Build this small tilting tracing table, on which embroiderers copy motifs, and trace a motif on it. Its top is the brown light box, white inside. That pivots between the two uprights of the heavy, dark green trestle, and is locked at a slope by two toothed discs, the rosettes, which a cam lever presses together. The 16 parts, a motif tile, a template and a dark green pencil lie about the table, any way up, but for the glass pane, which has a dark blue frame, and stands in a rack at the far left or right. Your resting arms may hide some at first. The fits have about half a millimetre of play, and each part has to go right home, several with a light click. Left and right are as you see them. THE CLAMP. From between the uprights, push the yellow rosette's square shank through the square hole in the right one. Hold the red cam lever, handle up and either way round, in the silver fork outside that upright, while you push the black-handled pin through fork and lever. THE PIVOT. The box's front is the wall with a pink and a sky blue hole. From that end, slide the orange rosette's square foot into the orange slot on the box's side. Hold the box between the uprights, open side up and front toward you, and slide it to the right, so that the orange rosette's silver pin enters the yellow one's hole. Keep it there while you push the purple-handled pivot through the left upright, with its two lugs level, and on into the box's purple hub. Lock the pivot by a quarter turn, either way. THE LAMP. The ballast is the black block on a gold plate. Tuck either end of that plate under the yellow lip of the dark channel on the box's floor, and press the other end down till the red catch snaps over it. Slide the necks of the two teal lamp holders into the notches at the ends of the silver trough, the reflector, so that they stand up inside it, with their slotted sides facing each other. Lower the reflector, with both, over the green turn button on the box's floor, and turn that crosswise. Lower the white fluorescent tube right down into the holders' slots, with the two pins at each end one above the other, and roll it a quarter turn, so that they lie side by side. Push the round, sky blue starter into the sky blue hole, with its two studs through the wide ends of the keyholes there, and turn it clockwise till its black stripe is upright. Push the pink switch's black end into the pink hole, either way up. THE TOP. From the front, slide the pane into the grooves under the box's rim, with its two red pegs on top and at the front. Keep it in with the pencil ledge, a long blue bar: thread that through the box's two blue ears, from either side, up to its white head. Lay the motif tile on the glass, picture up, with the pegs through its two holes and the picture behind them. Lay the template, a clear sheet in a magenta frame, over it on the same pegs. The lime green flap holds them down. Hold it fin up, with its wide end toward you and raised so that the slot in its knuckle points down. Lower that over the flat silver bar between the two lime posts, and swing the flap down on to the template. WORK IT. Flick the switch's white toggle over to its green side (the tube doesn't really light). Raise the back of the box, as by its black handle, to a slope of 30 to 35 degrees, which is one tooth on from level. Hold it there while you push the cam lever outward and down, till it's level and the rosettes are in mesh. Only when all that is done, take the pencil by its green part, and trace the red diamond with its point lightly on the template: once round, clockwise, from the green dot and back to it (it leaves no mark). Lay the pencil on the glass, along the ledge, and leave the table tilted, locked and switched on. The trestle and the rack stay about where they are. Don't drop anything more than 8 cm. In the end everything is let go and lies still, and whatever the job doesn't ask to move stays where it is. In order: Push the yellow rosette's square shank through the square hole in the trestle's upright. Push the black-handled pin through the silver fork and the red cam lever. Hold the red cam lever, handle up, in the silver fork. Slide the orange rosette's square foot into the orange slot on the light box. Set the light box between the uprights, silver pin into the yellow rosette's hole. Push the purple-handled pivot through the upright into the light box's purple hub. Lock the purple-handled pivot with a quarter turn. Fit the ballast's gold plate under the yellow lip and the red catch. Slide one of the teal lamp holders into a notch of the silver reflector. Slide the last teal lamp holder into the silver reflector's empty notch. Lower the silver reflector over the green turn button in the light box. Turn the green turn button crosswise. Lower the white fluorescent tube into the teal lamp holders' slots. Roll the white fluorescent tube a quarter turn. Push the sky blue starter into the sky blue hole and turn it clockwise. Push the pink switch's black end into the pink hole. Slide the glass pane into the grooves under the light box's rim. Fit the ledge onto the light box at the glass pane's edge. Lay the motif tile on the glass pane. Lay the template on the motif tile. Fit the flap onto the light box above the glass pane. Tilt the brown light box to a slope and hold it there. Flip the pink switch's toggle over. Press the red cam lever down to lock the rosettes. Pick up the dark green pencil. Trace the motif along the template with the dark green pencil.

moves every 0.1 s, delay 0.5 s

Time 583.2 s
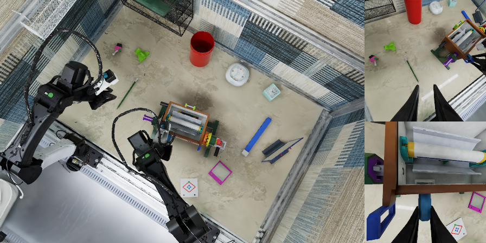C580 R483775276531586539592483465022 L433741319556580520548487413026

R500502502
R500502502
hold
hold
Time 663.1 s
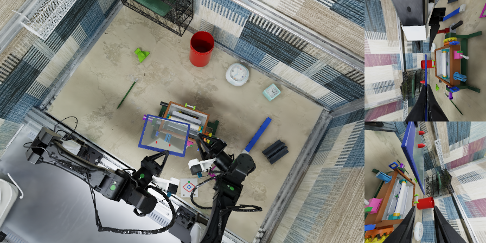C580 R513739279433515573524412541036 L486730263563532571486594469003

R505506497476512517500
R504507496476512517500
R503507495476512517500
R502507494476512517500
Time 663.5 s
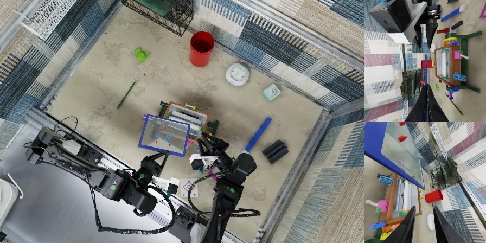C580 R516739279440523577540426554036 L486730263563532571486594469003

R502506493476512517500
R502507492476513517500 L498505491501501499498
R502507492477513517500 L496509483503502498498
R501508491477513517500 L494517473505503497498
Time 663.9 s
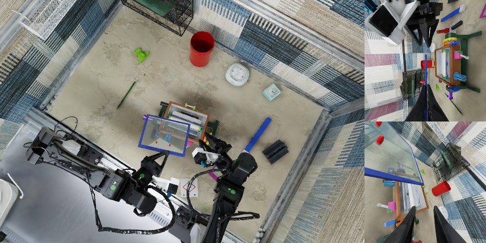C580 R517740278446532578556445561036 L486730263563532571487594469003

R501507491477513517500 L493527466506505497498
R501506491477513517500 L493535466508504497498
R501506490477513517500 L494536468508504495498
R500508490477513517500 L497535470508503494498
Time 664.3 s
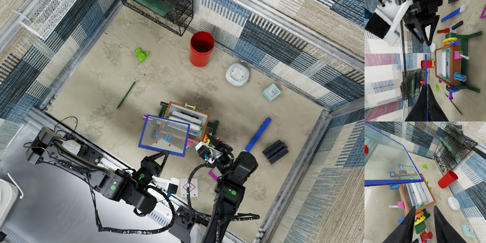C580 R518740277450540577569464563036 L486729262563532571488594469003

R500510490476513517500 L498534472508502493498
R500511490475514517500 L501535475508501493498
R500511490475514516500 L501538478509501493498
R499510491481510513500 L501527487507500495498
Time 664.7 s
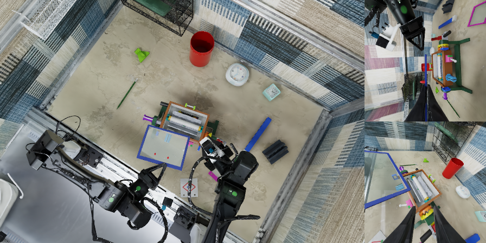C580 R519740274454549574581489557036 L484737249569525568488597477003

R499510492483509512500 L503524491506500496498
R499510492484508511500 L505519493505500495498
R500508493485508510500 L504523494506500496498
R500506495488506508500 L502520495505501498498
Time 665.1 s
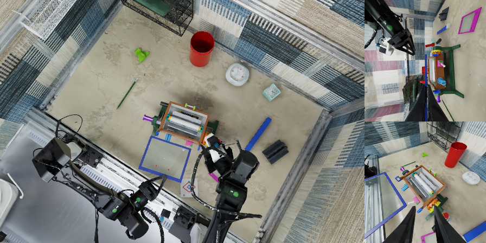C580 R520741272457557570588508548036 L484747241573517567492598484003

R499506495488506508500 L504514498503501498498
R499506496488506508500 L504507501502501497498
R499506496489506508500 L504508504502501497498
R499506496490506508500 L503511504502502499498
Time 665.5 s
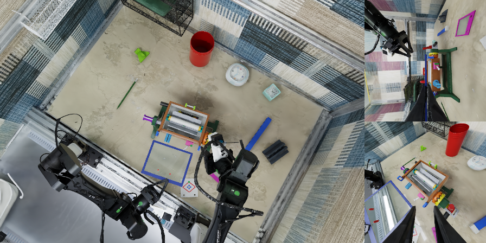C580 R520742269458564564590524536036 L485757237573508567496600492003

R499505496490505507500 L504509505502503499498
R499505498492504506500 L504504504501503499498
R499504497490505507500 L504504506501503500498
R499505495487507509500 L504505507501504501498
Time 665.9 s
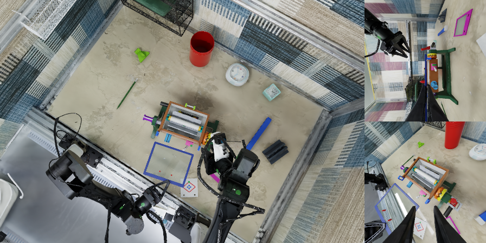C580 R520742268458567561591530529036 L486760236573504568498600495003

R499504494486508509500 L504506508502505501498
R499505496489506508500 L504506506502505501498
R498506496492504506500 L504505502502506501498
R498506498495502504500 L504506499502507502498
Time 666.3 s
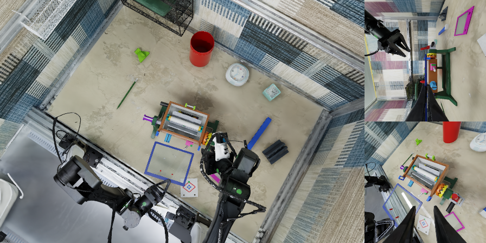C580 R520742267459570558591536522036 L487762237572502569500600497003

R498505500497501503500 L504507498502507502498
R498505501498500503500 L504508498502507502498
R498504501498500503500 L504508498502506502498
R498504501498500503500 L504506498502506502498
